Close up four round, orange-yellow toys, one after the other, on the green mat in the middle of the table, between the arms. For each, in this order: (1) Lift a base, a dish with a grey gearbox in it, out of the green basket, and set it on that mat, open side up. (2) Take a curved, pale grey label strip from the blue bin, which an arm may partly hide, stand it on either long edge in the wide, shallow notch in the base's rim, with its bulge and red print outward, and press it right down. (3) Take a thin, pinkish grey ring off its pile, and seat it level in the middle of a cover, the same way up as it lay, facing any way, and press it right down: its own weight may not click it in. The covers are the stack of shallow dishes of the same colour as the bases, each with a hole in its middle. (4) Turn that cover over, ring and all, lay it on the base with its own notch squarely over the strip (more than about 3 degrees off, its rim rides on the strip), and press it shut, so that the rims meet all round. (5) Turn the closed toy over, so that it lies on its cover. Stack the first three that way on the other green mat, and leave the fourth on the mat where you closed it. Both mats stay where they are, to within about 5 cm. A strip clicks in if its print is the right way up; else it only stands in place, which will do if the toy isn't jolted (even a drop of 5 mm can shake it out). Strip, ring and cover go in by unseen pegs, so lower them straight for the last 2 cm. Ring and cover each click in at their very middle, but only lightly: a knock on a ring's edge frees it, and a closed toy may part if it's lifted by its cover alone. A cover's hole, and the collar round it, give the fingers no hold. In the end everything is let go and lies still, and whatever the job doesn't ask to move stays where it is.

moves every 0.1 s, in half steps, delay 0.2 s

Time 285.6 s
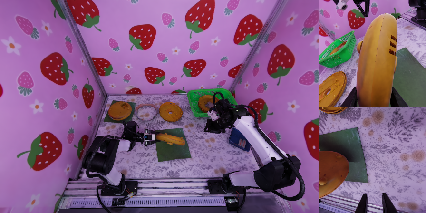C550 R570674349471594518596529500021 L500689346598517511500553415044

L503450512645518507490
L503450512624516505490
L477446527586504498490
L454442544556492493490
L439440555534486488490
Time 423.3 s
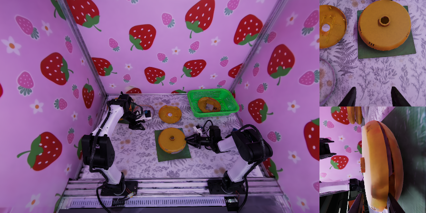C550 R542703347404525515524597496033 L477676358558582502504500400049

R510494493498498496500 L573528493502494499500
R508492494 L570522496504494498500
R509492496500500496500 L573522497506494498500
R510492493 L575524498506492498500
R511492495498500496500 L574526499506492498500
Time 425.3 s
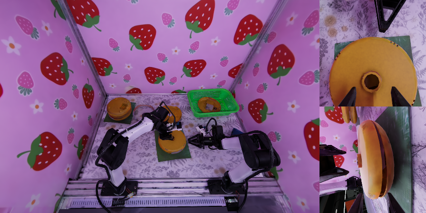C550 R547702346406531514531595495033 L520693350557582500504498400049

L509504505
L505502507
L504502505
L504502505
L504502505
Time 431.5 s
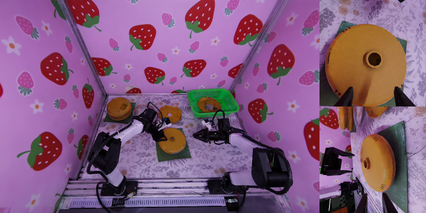C550 R555690350415548522549587500020 L507694349567574500533470410058

R540482481491500439500 L466484486461466471500
R546478480493500438500 L470488487461466471500
R550474479493500438500 L473490488462466468500
R553470477492500436500 L476496489462466468500
R556464478492500436500 L479500492462466466500
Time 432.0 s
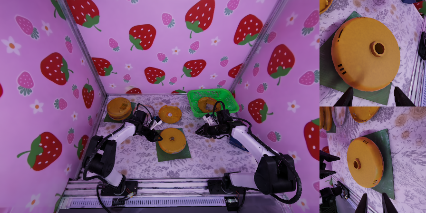C550 R559684351435572522574567500020 L499694348576565501546447429058

R561460480492500436500 L483502496462468466500
R565462479489500435500 L487506499461470465500
R555482476488500451500 L493510503461472465500
R543498473488500466500 L496518506458476464500
R531512471488500477500 L499528507455478465500
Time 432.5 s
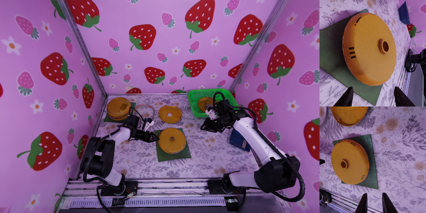C550 R564674352459588523591542502020 L494697346584555504550427453058

R521508478491500484500 L499528507457482466500
R515504485495500489500 L500516504467486473500
R512500486496500491500 L502510504472490475500
R509498490497500493500 L501506502477492477500
R504496494 L498512501475494478500
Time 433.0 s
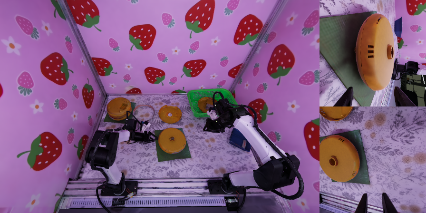C550 R569674350470594519595530500020 L493703348591541506541411481058

R501496497 L497514497474494481500
L497512497477496482500
L497506493482496484500
L495504489483496486500
L494504487486496487500
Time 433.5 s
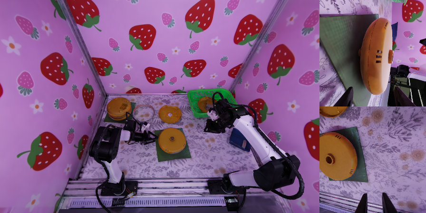C550 R570674348472595517596528500020 L493705350594534505534406493058

L493504488486498487500
L493504488486498488500
L495502489490500491500
L497502488491500493500
L497502488492500492500
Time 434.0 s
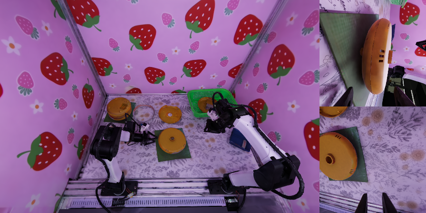C550 R570674348472595517596528500020 L493706350595530505531405498058

L497502488492500492500
L498502490493500494500
L498500494
hold
hold
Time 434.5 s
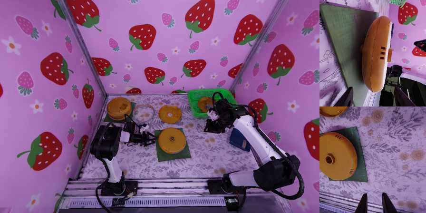C550 R569674348472595517596528500020 L493706349596528505528404501058

hold
hold
hold
L513506501
L526508504
L537508506
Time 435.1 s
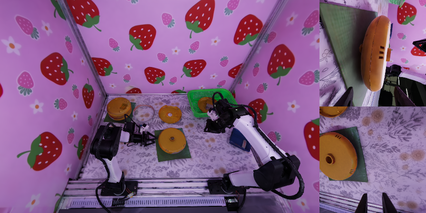C550 R569674348472595517596528500020 L493706348596527505527404502058

L543506508505500502500
L532502513506498504500
L526502515506496504500
L524502516506496504500
L523504512506496504500
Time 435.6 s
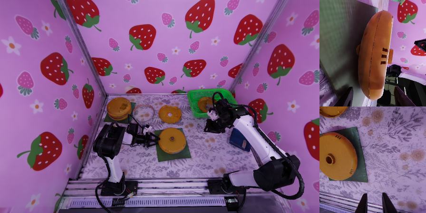C550 R569674349472595517596528500020 L498707348597526503526403503058

L521504508504496505500
L519504509503496503500
L522502510503496503500
L517504510504496505500
L515502509504496505500
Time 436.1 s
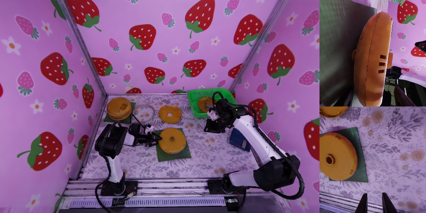C550 R569674349472594518596528500020 L501707348597526503526403503058

L512502508504496505500
L512502508504496505500
L511502506505498502500
L509502507505498502500
L509502505505498502500
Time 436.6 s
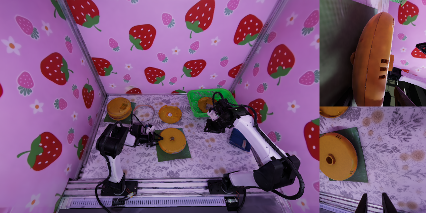C550 R569674349472594518596528500020 L503708348596526504526404504058

L509500505505498502500
L509500505506498504500
L507500506505500502500
L504498505
L501498506
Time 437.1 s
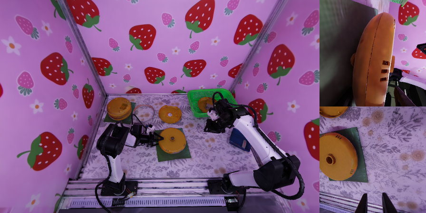C550 R569674349472594518596528500020 L504708348596527504527404503058

L501498506
L501498506
L500498504
L500498504
L500498504
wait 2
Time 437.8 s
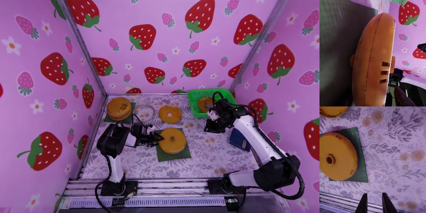C550 R569674349472594518596528500020 L504708349596527505527404502058

hold
hold
hold
L501502497500500500460
L501504497500500500460
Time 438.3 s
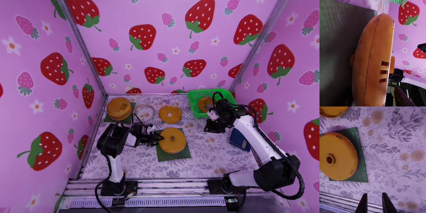C550 R569674349472594518596528500020 L504708349596527505527404501058

L501504497500500500460
L499504498500500500460
L499504498500500500460
L499504498
L499504498
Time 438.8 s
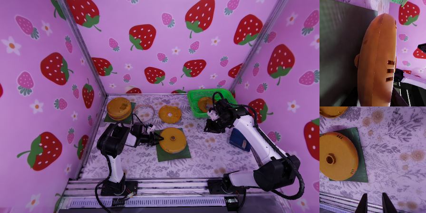C550 R569674349472594518596528500020 L504708349596527505527404501044

hold
hold
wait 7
L499468498499496494490
L499434498500492489490
L500400500499490483490
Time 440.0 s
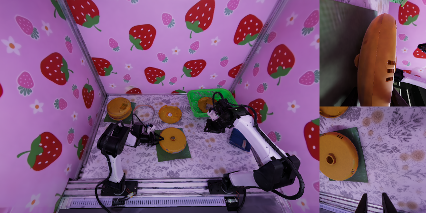C550 R569674349472594518596528500020 L504708349596527505527404501044

L504368505503490477490
L505350511510490474490
L506346508512492471490
L504386505529498481490
L504422505547504488490
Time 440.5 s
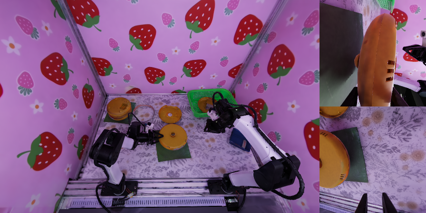C550 R569674349472594518596528500020 L504697349597522511522403506044

L503452501581510500490
L503462501612516506490
L503462501635518509490
L503460501649520512490
L503460501653522512490
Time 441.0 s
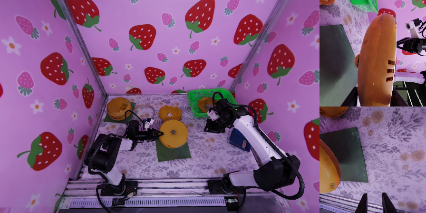C550 R569674349472594518596528500020 L504688349598516514519405474044

L503462501656522513490
L503462501659522514490
L503462501659522514490
L503462501659522514490
L503462501658522513490
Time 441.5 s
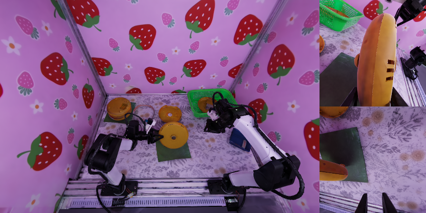C550 R569674349472594518596528500020 L504688349598515514519458411044

L503462501658522513490
L503462501658522513490
L503464501656522513490
L502464499654522514490
L502466499654522514490
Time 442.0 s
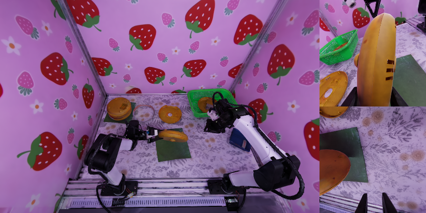C550 R569674349472594518596528500020 L504687349598515514506543410044

L502466499654522514490
L502466499634518512490
L502466499613516510490
L478458516580506503490
L453452533555496496490
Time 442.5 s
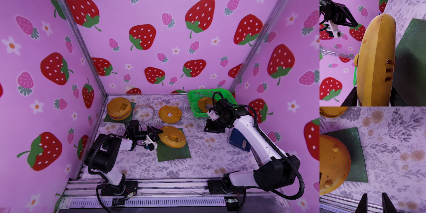C550 R569674349472594518596528500020 L504687349598515513489595471044

L436446543535490491490
L428442546530486489490
L430442541526488489490
L433442537522490491490
L431446536520488491490
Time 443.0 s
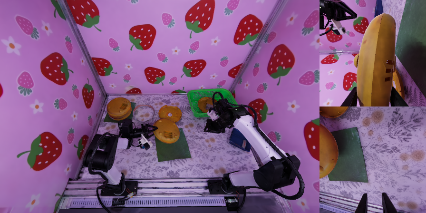C550 R569674349472594518596528500020 L493685357596512525489599496044

L430450539517486493490
L430450541517484495490
L429448543515482496490
L428448546515480496490
L428450546515480496490
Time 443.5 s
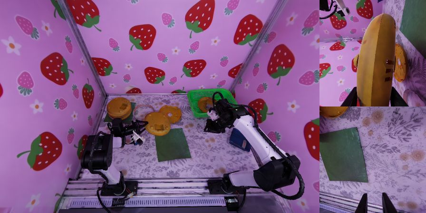C550 R569674349472594518596528500020 L478681365591507540491600503044

L424450546514478496490
L421448545513476494490
L421446545513474494490
L420446547511474495490
L417448549510472493490
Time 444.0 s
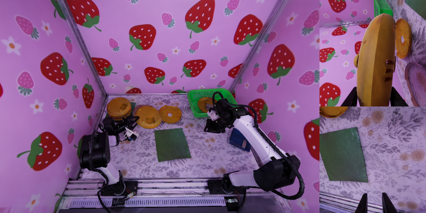C550 R569674349472594518596528500020 L463677373584504555491599507044

L417446549510472493490
L414450548508470492490
L412452549507470491490
L414452548507470491490
L411458551509470490490
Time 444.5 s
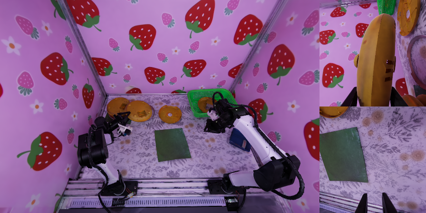C550 R569674349472594518596528500020 L448674381573501568492599507044

L409460552509470490490
L410462550509470490490
L408464550509468490490
L409466548510468489490
L414470548510470489490
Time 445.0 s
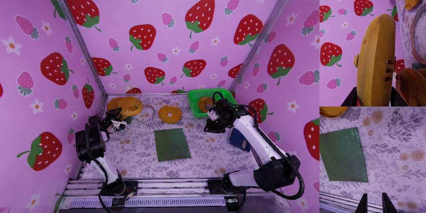C550 R569674349472594518596528500020 L433675389560498580496600505044

L433468536511476491490
L441464530512480493490
L448460525513482494490
L449460524514482496490
L450462521514482496490
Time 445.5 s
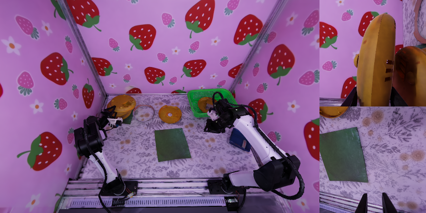C550 R569674349472594518596528500020 L421678396548497588501600503044

L456462519514484496490
L461460517514486496490
L463458516514488496490
L465456515514488498490
L465456515514490498490
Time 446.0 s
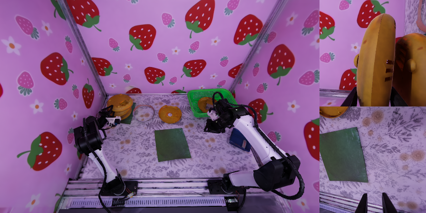C550 R569674349472594518596528500020 L416680398542496591503600503044

L466456512514490498490
L472456510513492499490
L477454508513492501490
L479452507513494501490
L481452506513494501490
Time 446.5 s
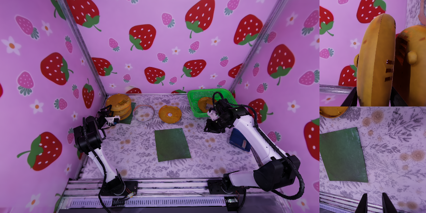C550 R569674349472594518596528500020 L413680400539495592504600504044

L481452506513494501490
L481452506513494501490
L485456504513494501490
L490468502509496501490
L497478499
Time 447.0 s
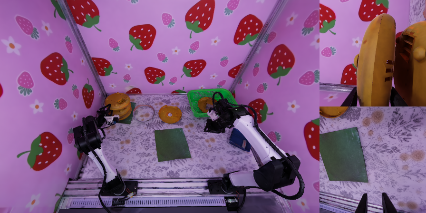C550 R569674349472594518596528500020 L411678401538493592504600506044

L500486500
L500488500
L500488500
L502490499
L502490499
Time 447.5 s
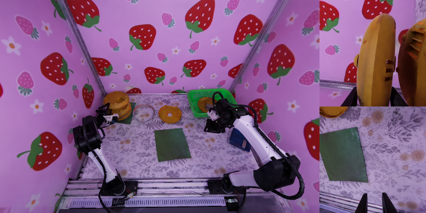C550 R569674349472594518596528500020 L410676401536491593504600508044

L502492499
L502494499
hold
hold
hold
hold
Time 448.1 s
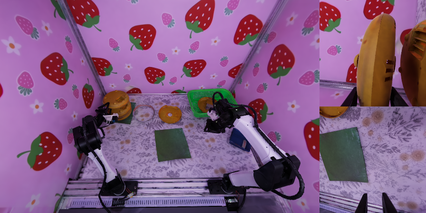C550 R569674349472594518596528500020 L410674401536490593504599510044

L501516506
L500526511
L500528511
L501540513
L501552513
L503556512
L502550510
L503544507
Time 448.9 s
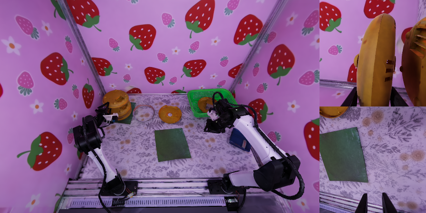C550 R569674349472594518596528500020 L410675402536488593503599511044

L505542507
L505544507
L504544505497502499509
L503540503
L505536502
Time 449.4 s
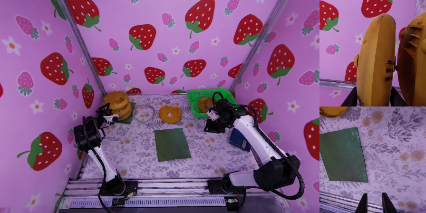C550 R569674349472594518596528500020 L409678402535489593503599511044

L505532502
L506534504
L506534504495502498500
L506536504494502496500
L505532502494502496500
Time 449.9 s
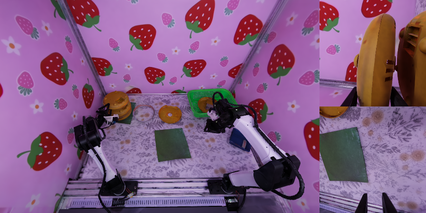C550 R569674349472594518596528500020 L409679402535488593502599512045

L505520502
L505506502
L504502500
hold
hold
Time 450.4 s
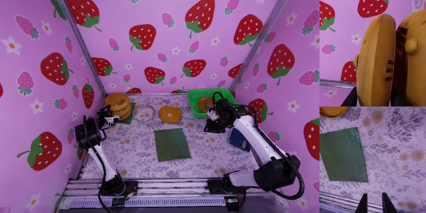C550 R569674349472594518596528500020 L409683403536490593504599510045

hold
hold
L500502500500500500517
L500502500500500500517
L500504500497500499511
L500510500
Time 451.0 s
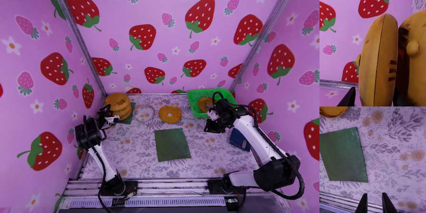C550 R569674349472594518596528500020 L410682403536489593503599511056

L500510500495500498500
L500510500495500498500
L500514496493500499500
L501516491493500499500
L502518490492500501500
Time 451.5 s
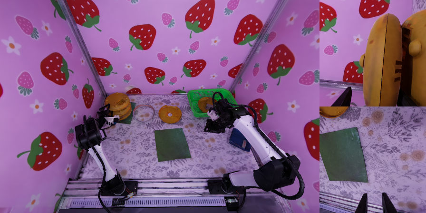C550 R569674349472594518596528500020 L410682403536489593503599511062

L504518489490500502500
L505514491493500503500
L505510491494502502500
L505508491494502501500
L503508492493500499500
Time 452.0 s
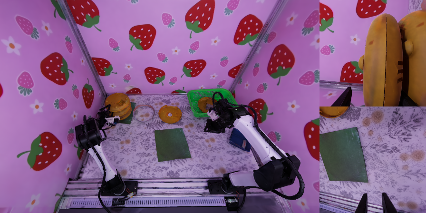C550 R569674349472594518596528500020 L410684402536491593502600509062

L502510484491502499500
L499512477491500499500
L495512474491502499500
L490512472492500501500
L487510471490500502500
